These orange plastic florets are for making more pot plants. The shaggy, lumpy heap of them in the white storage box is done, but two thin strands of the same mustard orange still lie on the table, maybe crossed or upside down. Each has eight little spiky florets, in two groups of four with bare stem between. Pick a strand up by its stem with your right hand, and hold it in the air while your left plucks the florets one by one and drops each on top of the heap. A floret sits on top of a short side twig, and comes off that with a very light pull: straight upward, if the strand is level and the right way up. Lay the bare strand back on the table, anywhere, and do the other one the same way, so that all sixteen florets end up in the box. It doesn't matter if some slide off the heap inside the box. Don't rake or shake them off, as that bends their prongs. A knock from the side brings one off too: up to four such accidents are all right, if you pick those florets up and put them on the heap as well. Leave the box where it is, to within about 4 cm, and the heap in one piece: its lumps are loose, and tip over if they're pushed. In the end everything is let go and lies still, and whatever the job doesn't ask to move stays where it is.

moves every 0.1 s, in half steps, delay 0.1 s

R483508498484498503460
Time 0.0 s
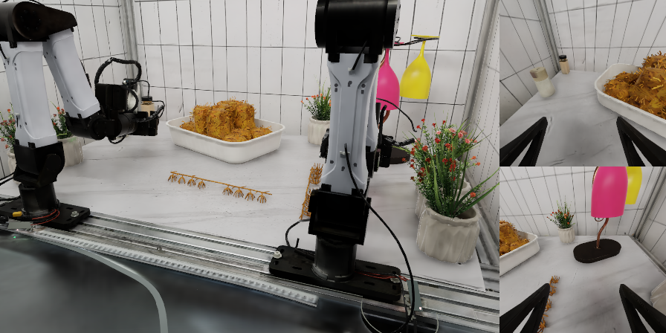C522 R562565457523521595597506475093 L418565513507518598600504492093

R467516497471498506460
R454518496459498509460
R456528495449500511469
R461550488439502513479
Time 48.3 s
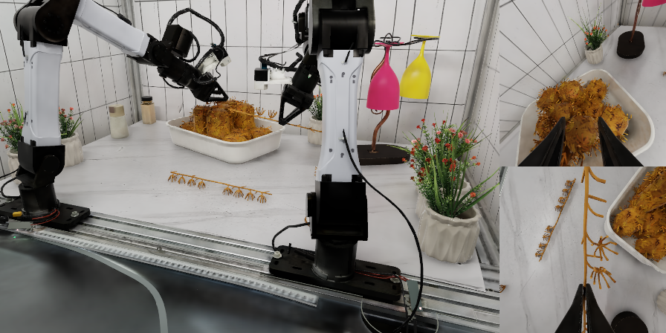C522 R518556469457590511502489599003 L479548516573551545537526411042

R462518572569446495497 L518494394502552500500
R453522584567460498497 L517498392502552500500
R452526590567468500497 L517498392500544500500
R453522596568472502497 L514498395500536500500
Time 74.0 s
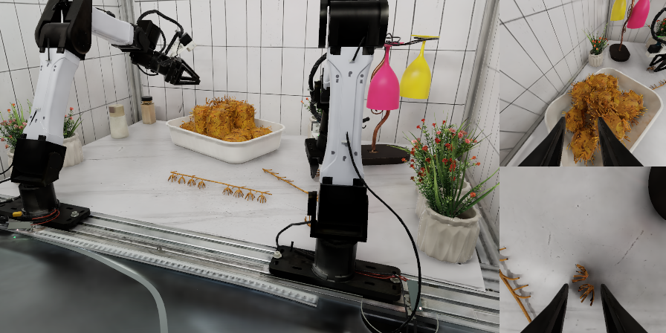C522 R545590466497594535600500509043 L458541542587544523519512403042

R502502500498500500488
R504506499496502501488
R504506499496502501462
R503506495496500501468
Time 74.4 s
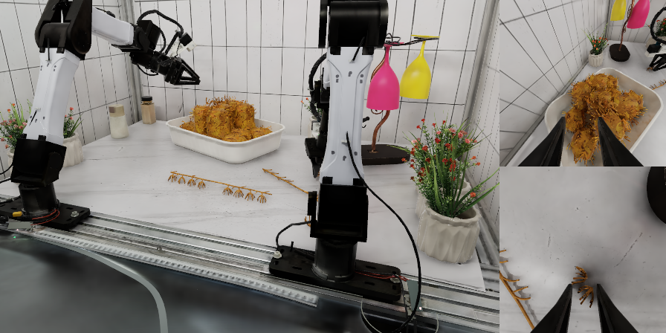C522 R545590467497593536600500509025 L458541542587544523519512403042

R502504491496500501482
R500504492496500501482
R502504491496500501482
R501476494506502499490
R499448496516504499490
R487428507522502497490
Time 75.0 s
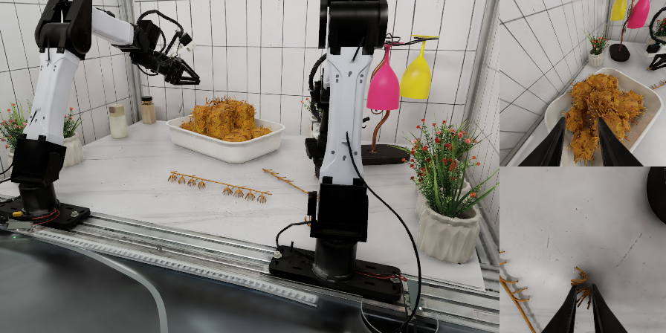C522 R545590468497593535600500509019 L458541542587544523519512403042

R477418517528500498490
R462430531526496498490
R448442542522492499490
R440444552522492499490
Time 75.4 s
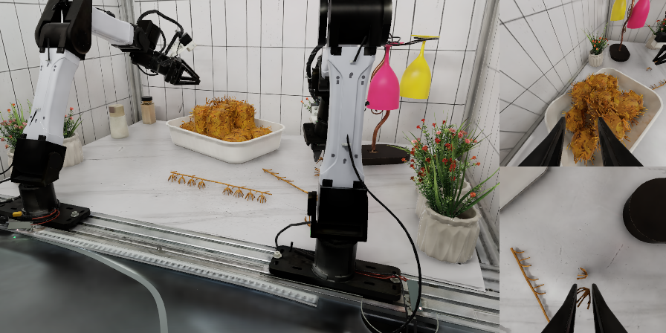C522 R542580470498589546600498508019 L458541542587544523519512403042

R442436562525492501490
R443436566527494500490
R444442563525494503490
R444448561523494503490
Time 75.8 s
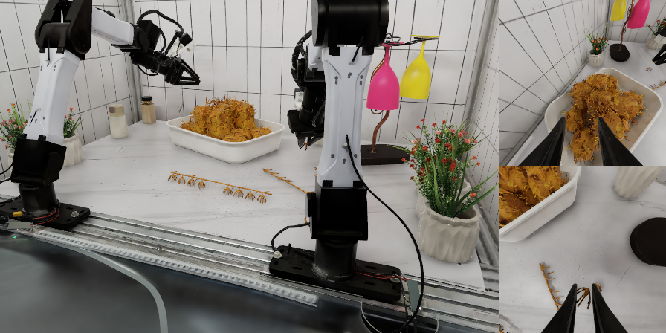C522 R533571479495584555599497514019 L458541542587544523519512403042

R442450562521494504490
R442448564521496504490
R440446564524496505490
R440446564524496505490
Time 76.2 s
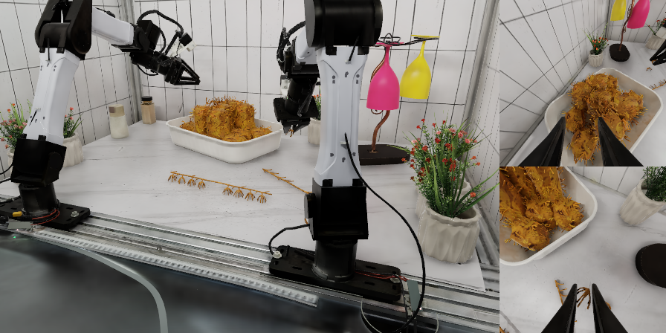C522 R524565488491578561598497517019 L458541542587544523519512403042

R442446562524496505490
R440446564524496507490
R440444564524498507490
R438446565522498507490
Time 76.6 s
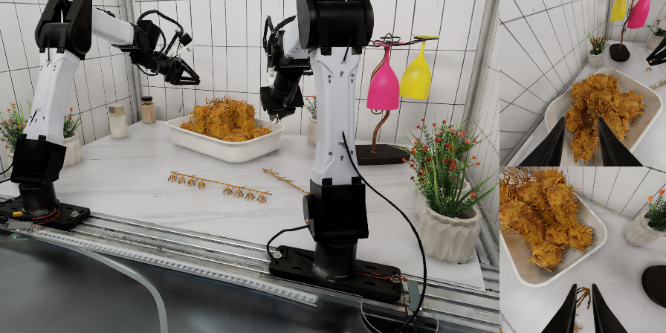C522 R515558496488572568598498520019 L458541542587544523519512403042

R438446565523498509490
R438450565523498509490
R438454565522496507490
R434458565520494506490
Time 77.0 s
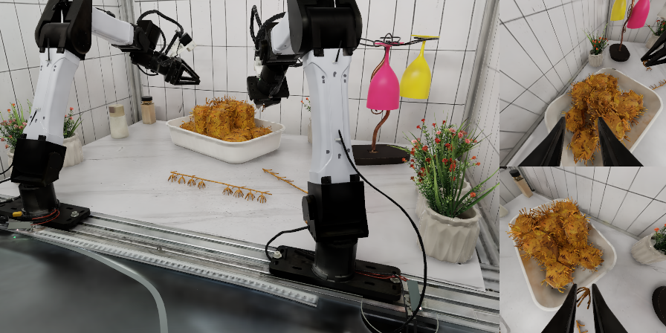C522 R506552506484566573598500522019 L458541542587544523519512403042

R432462566520494506490
R432466564520492506490
R432472564518492506490
R432478564517492504490
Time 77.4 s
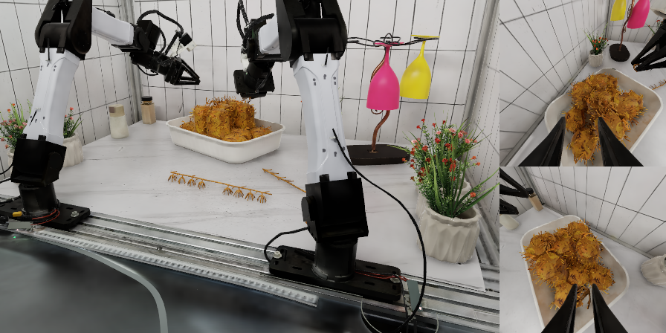C522 R497548515480561577597500525019 L458541542587544523519512403042

R434480562517494504490
R448486544513494505490
R457486536513496505490
R462486533513496505490
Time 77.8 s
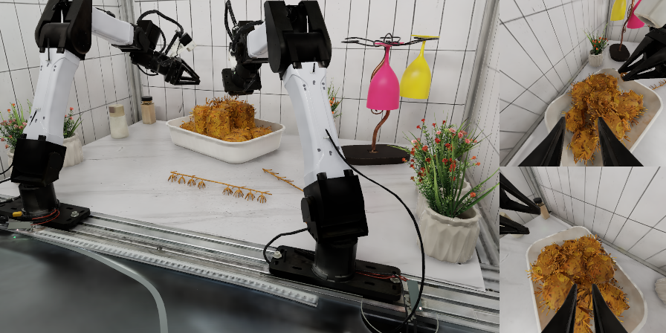C522 R487548524476556579596500529019 L458541542587544523519512403042

R463482535513496505490
R462482531513496505490
R464484524511496504490
R473486516511498504490
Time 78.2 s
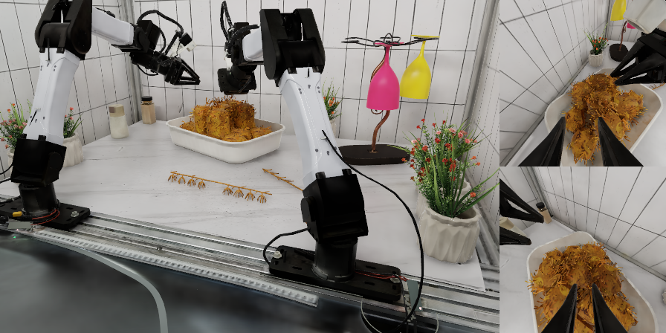C522 R483548529474553581595500531019 L458541542587544523519512403042

R479490517509498502490
R481492518509500502490
R482494522509500502490
R484498522509500502490
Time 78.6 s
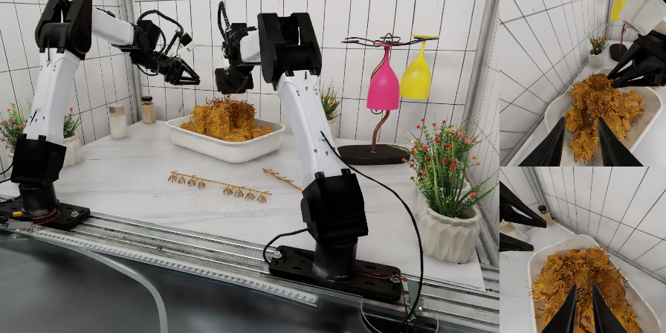C522 R481547531473552581595500531019 L458541542587544523519512403042

R485498518507500503490
R486494511507500503490
R488488509507498503490
R487486507507498503490
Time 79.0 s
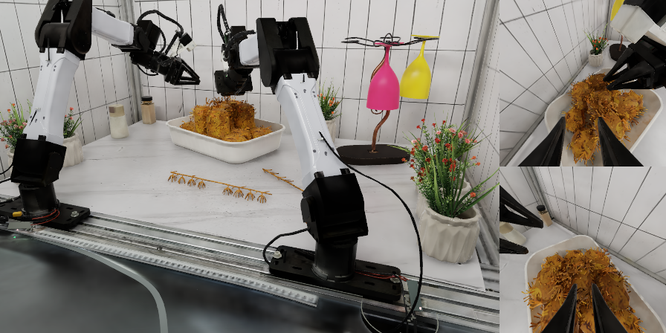C522 R481549533473551581595500531019 L458541542587544523519512403042

R487486507507500503490
R489490505507498503490
R489494505506498501490
R493496504
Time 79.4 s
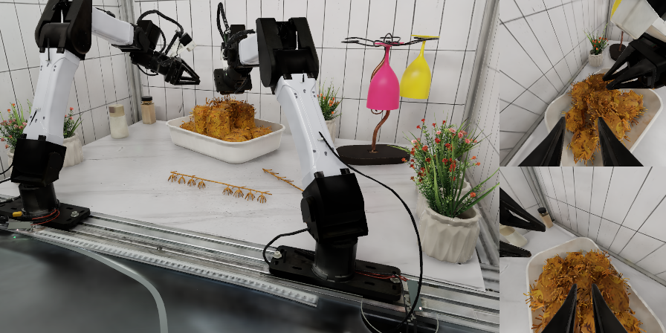C522 R480547533473550582595500531019 L458541542587544523519512403042

R494502501
R498504500
R500506500
R502508500
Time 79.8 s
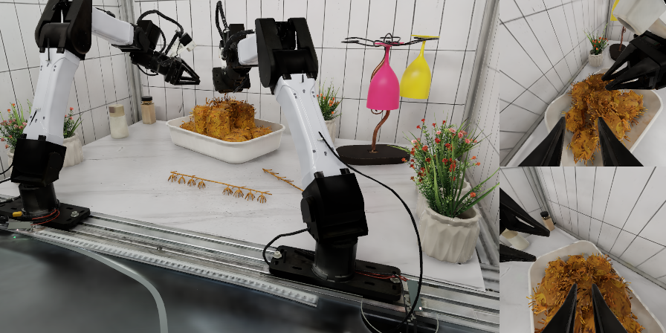C522 R479546534472547583595500532019 L458541542587544523519512403042

R502510498
R502508498
R503508497
R502504498
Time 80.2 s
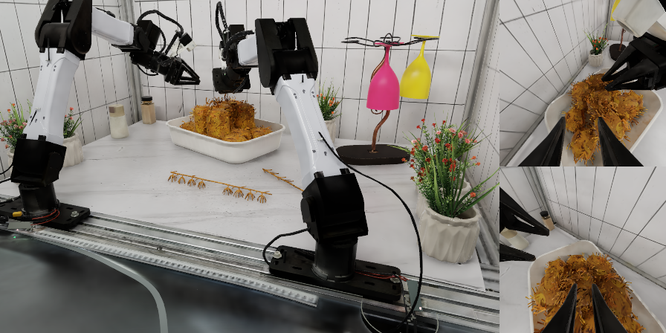C522 R479547534472548583595500532019 L458541542587544523519512403042

hold
hold
hold
R502496500500500500525
R502494500500500500525
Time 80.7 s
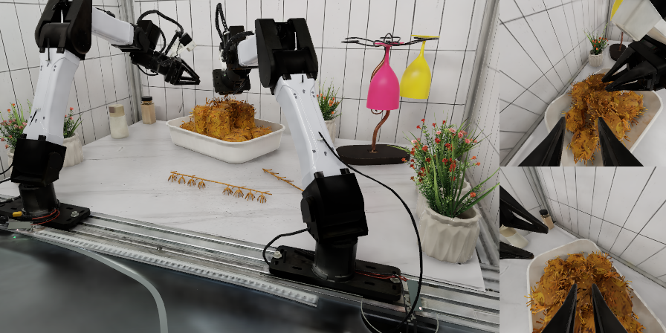C522 R479548533472548583595500532021 L458541542587544523519512403042

R522494479495500497521
R542492460492498493500
R559486442490498490500
R566452437496496491500
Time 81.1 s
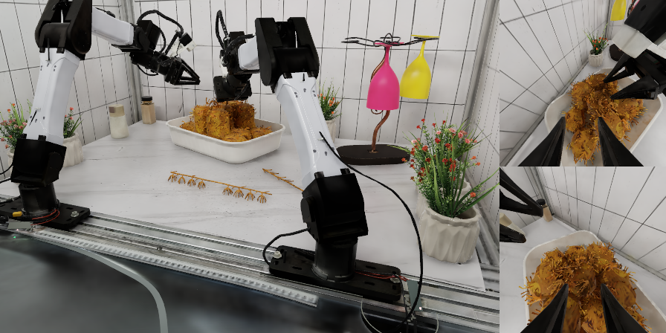C522 R480553531473553581595499532043 L458541542587544523519512403042

R573430439501496494500
R570434438503494493500
R564456437499494494500
R560478436494492493500
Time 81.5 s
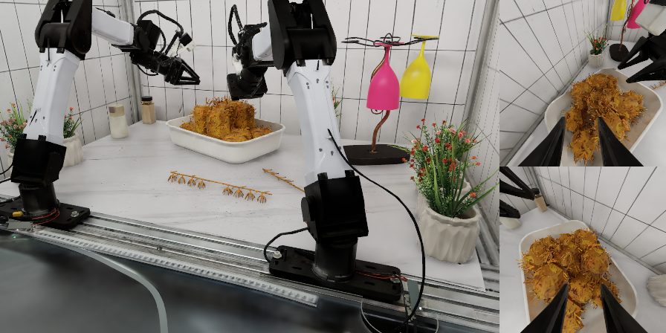C522 R493550521477558578594494532043 L458541542587544523519512403042

R556488437492492493500
R555490435492492493500
R555492435492492493500
R553496435493492495500
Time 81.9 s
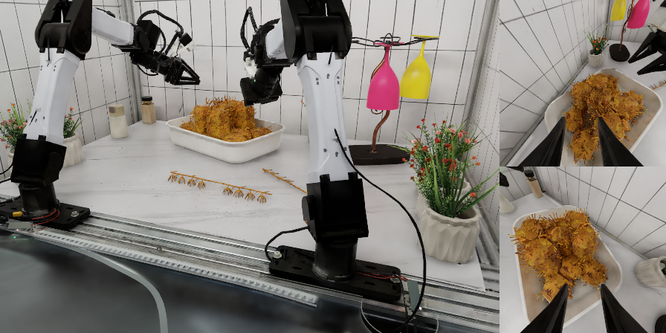C522 R503553512479563574594491534043 L458541542587544523519512403042

R552504438493494495500
R552510438491494496500
R550514440491494496500
R549514442491494496500
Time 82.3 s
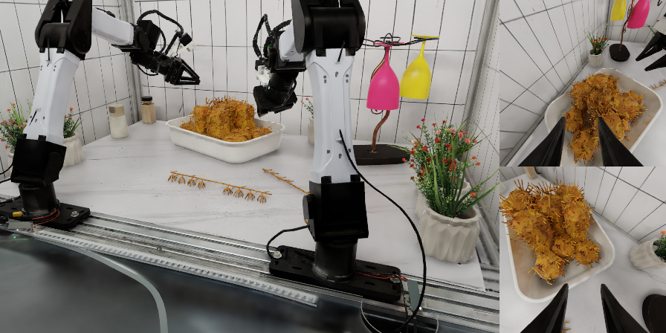C522 R512558503481569570593489535043 L458541542587544523519512403042

R548516440489496498500
R548518440488498501500
R548520438488502503500
R548522438486506503500
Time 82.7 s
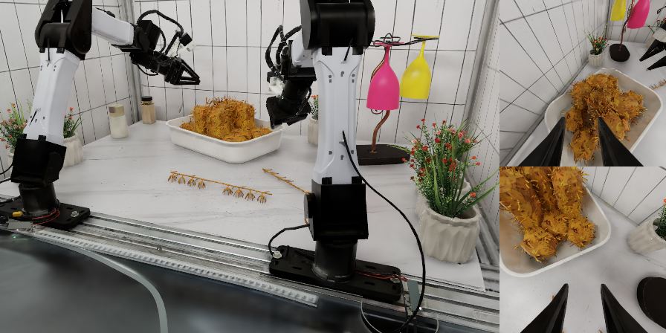C522 R519564495483573566593489536043 L458541542587544523519512403042

R548522438486508503500
R546522441487508505500
R548524440487510505500
R548526440487512505500
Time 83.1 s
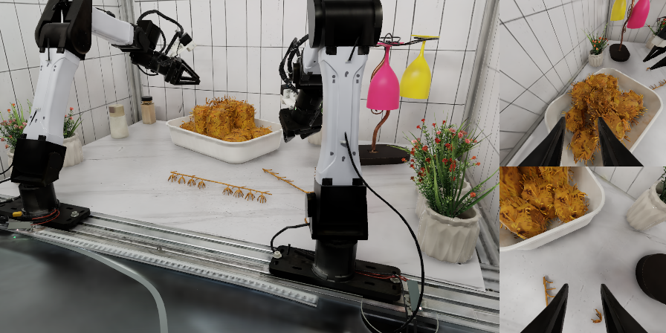C522 R529572486488579560595492531043 L458541542587544523519512403042

R545522443487512505500
R538516449489510506500
R532508458493508506500
R518498469495504505500
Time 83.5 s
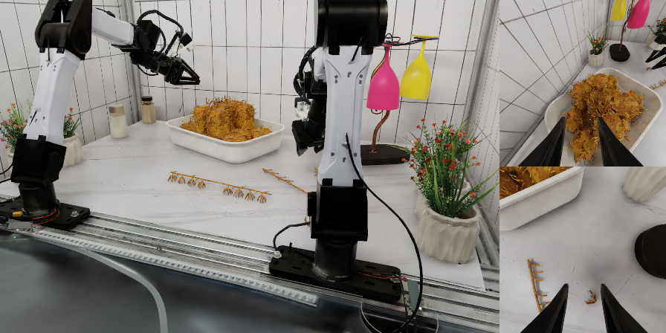C522 R537579478492583555597494524043 L458541542587544523519512403042

R511496475497504505500
R509494477497502505500
R511496475497504505500
R513496477497504507500
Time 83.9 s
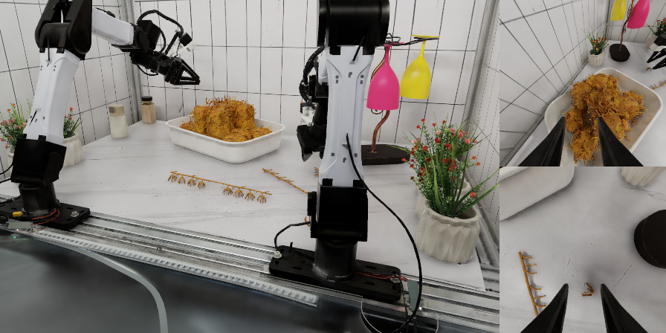C522 R540581475493585552597495522043 L458541542587544523519512403042

R510494479497504507500
R508492482497504507500
R506492482497502505500
R506494480497502505500
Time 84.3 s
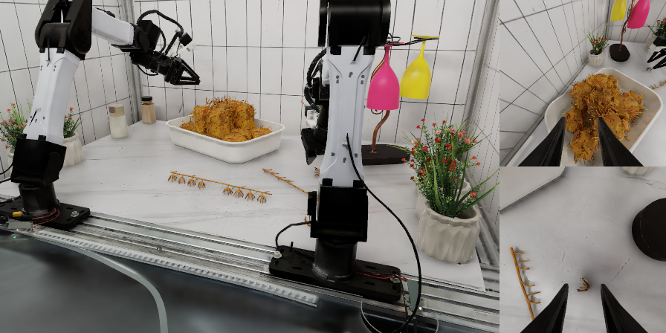C522 R542583473494586551598495520043 L458541542587544523519512403042

R504492481497502505500
R501490484
R497486486
R497486486
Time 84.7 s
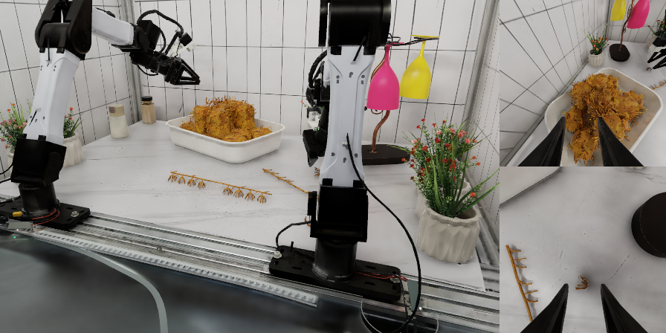C522 R543584472494586550598496518043 L458541542587544523519512403042

R497486486
R497486488
R498488490
R498494492
R497500495
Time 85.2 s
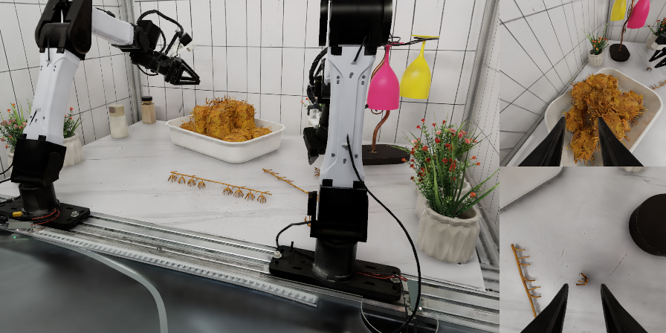C522 R543582471494586551598496518043 L458541542587544523519512403042

R497502497
hold
hold
hold
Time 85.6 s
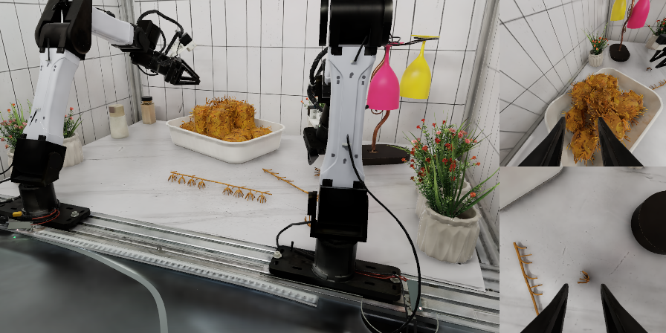C522 R543582471493586550598498519043 L458541542587544523519512403042

R499516506496500501500
R500534510492498502500
R501544512490498502500
R499548516488498503500
R500532520494500501500
R503518524498500500500
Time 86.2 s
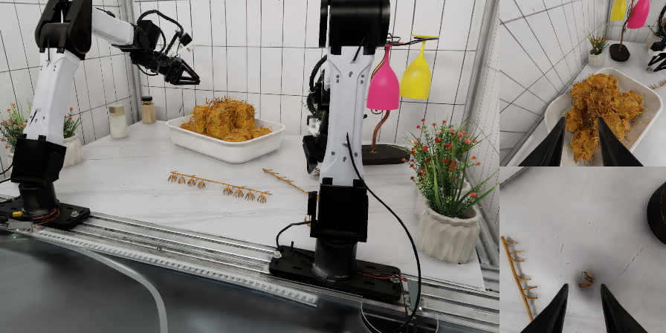C522 R543588470491589544598501519043 L458541542587544523519512403042

R503510522500500500488
R502508520500500500488
R502506518500500500462
R501506516500498500468
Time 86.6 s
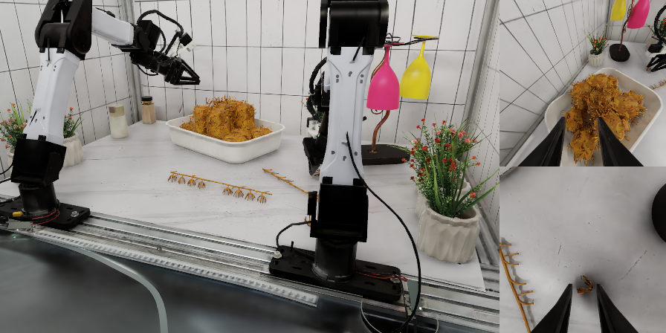C522 R543589471491590543598501519024 L458541542587544523519512403042

R501506516500500500485
R501506514500500500484
R500504510500500500484
R498476509508502498490
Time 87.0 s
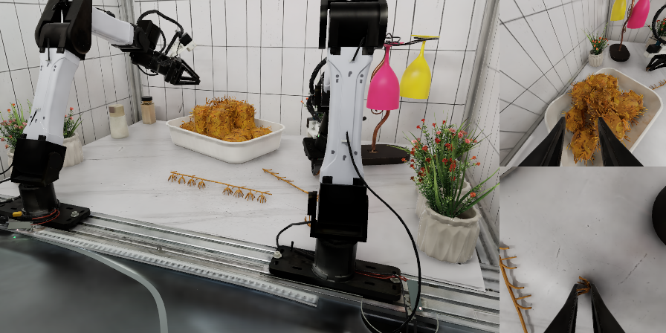C522 R543590472491590543598501519016 L458541542587544523519512403042

R498446509516504497490
R489428517521504495490
R482412522526506496490
R466422532524502497490
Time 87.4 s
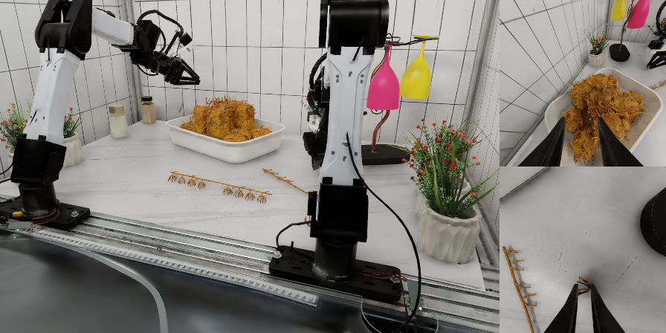C522 R542585474491587548598500518016 L458541542587544523519512403042

R455434538522500497490
R451438549522500497490
R451432556522500497490
R452430560524500499490
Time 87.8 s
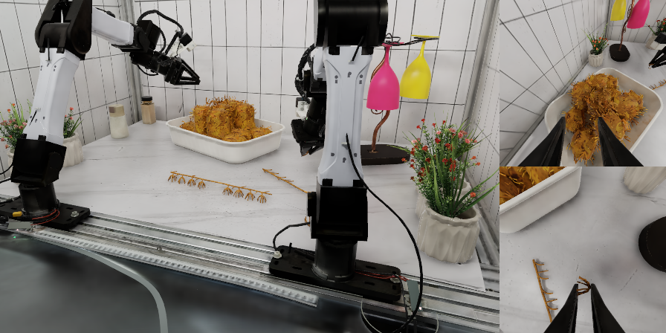C522 R534577478490583554598499521016 L458541542587544523519512403042

R452434560522502499490
R452444553520502500490
R450450554519502502490
R450452554519504502490
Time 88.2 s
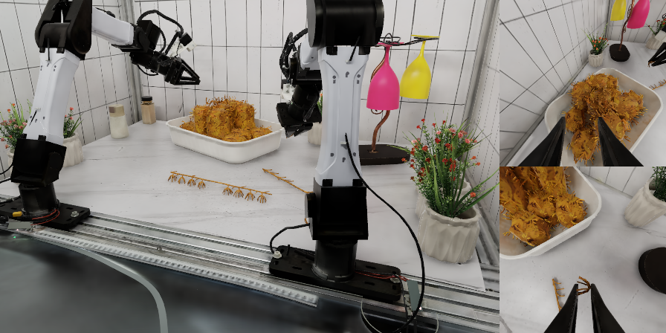C522 R525567487487577562597497524016 L458541542587544523519512403042

R451452556519504502490
R451448556519504504490
R449446558519504504490
R449446558520506506490
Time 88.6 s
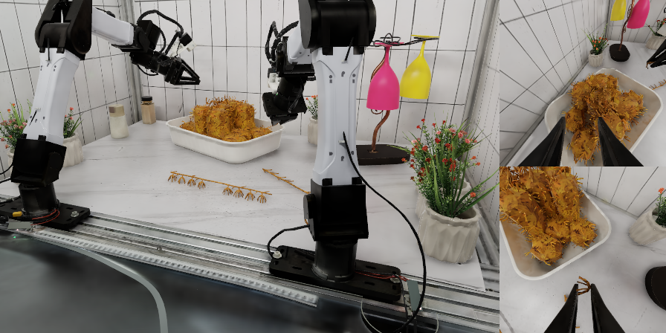C522 R516561494484573567597498525016 L458541542587544523519512403042

R449446556520506506490
R449448556520506508490
R449450556520506508490
R447452559520506506490
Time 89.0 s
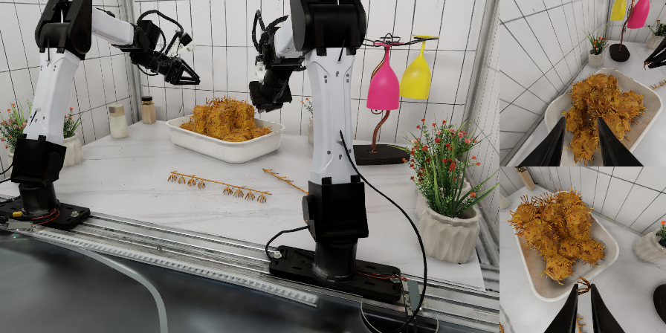C522 R507555502481567572597499526016 L458541542587544523519512403042

R445456559520504506490
R443460559518502506490
R443464559517500504490
R441468560517498504490
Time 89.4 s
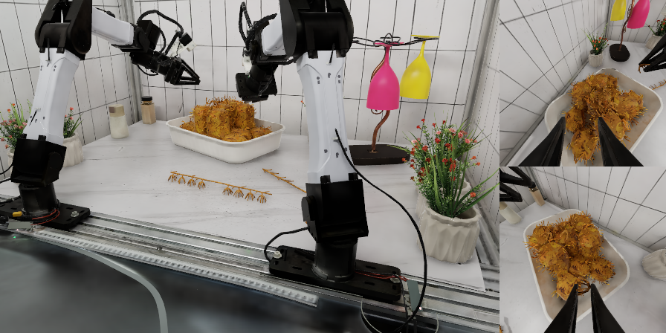C522 R497550510478562576596501528016 L458541542587544523519512403042

R441472558517498502490
R439478558517496502490
R442482555517498502490
R458486542513500503490
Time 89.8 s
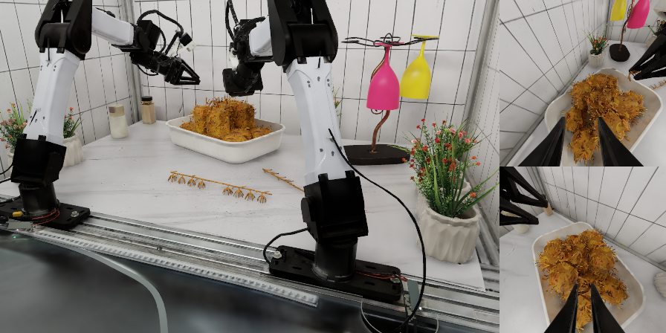C522 R487547519473557578595501532016 L458541542587544523519512403042

R465488536513500503490
R470484533513502503490
R471482535513502503490
R472484531513502503490
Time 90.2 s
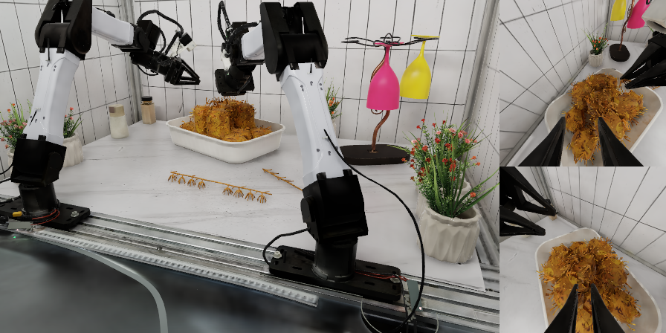C522 R481548524471554579594501534016 L458541542587544523519512403042

R475486526511502504490
R484488520511502502490
R490488521511504502490
R493490522511504502490
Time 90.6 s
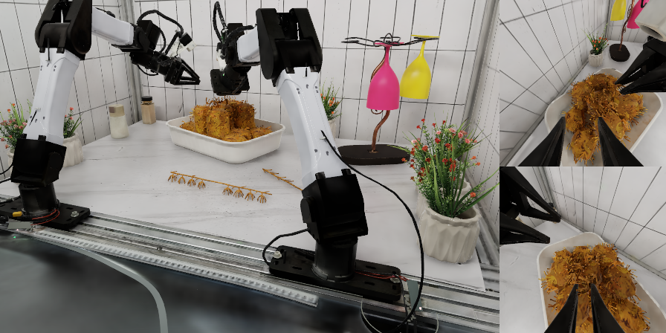C522 R478548526470553579594501535016 L458541542587544523519512403042

R491490524511504502490
R489492527511504502490
R491492523509504502490
R494490518509504502490
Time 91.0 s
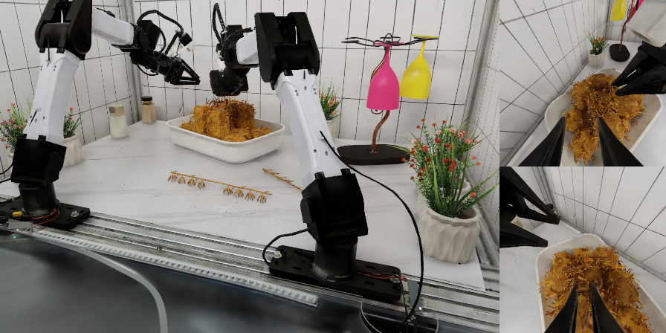C522 R477549529469552580594501535016 L458541542587544523519512403042

R494488511508504500490
R496486509508504500490
R496486509508504500490
R496486509508504500490
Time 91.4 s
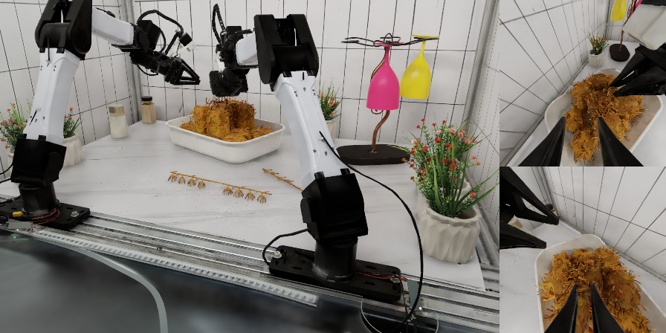C522 R477549529469551580594501535016 L458541542587544523519512403042

R496488509506504501490
R497490507504502501490
R501496504
hold
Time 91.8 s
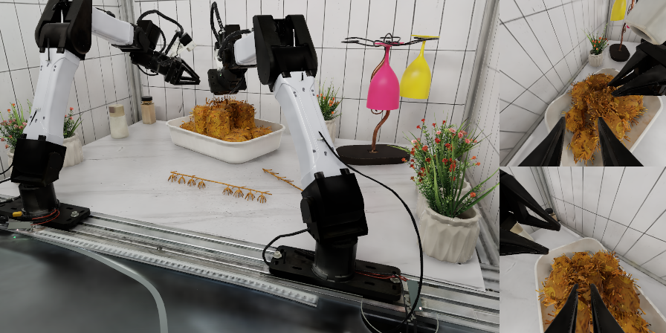C522 R476547530470549582594500534016 L458541542587544523519512403042

R502504502
R502504500
R502504500
R502504500
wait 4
R500500500500500500529
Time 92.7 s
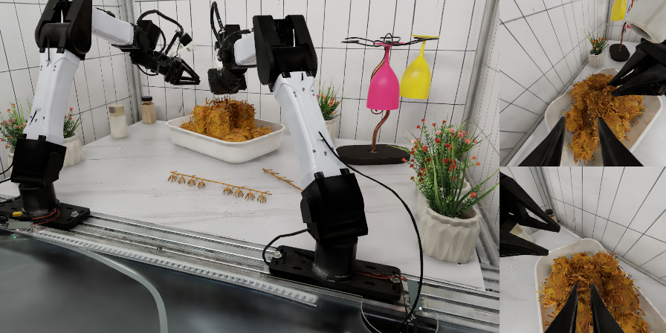C522 R476547531470548582594500534015 L458541542587544523519512403042

R500498500500500500529
R512498473493500497523
R525498445485502495500
R536498419478502493500
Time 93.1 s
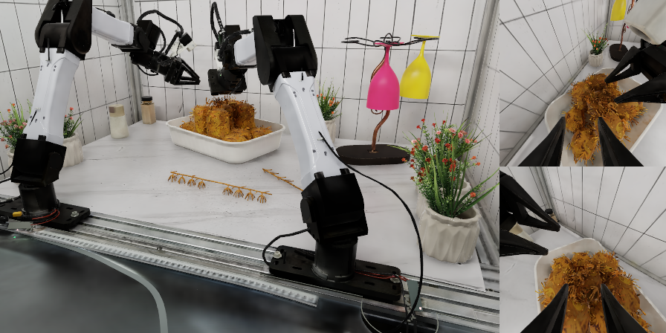C522 R476549530471550581594500534043 L458541542587544523519512403042

R539472406480502494500
R540450403485502495500
R540450403487502495500
R542466403485502495500
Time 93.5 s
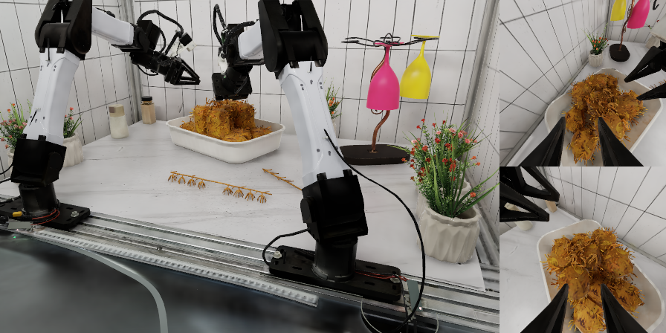C522 R481550517473560575594500533043 L458541542587544523519512403042

R544484400480502494500
R546492400478502494500
R548494400478502494500
R548494400480502494500
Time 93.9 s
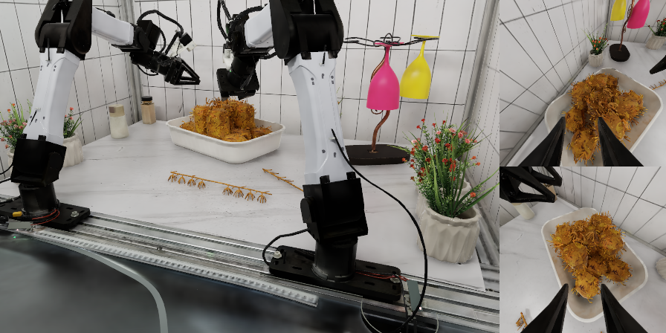C522 R486548504475567570595501533043 L458541542587544523519512403042

R548496400480502494500
R546502400478502494500
R544508400478502493500
R544516400476504493500
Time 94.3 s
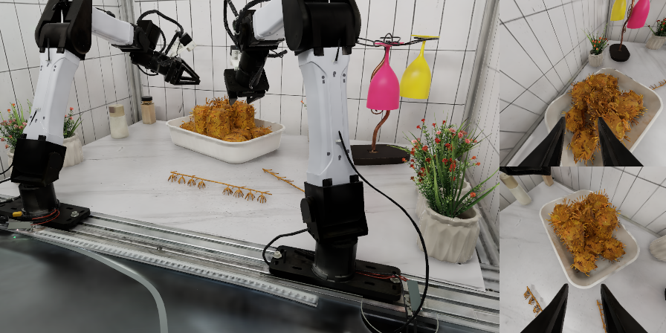C522 R493548492478574564595501531043 L458541542587544523519512403042

R543522398476504493500
R545528398474504493500
R547530398474504493500
R546532400474504491500
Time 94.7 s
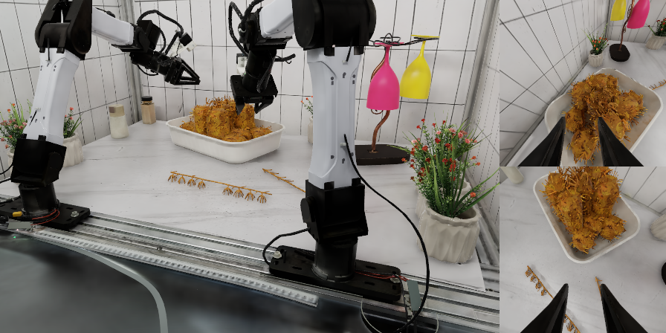C522 R498552479482581556595501530043 L458541542587544523519512403042

R543534398472502492500
R543536398472502492500
R545538398470504492500
R545538396472504494500
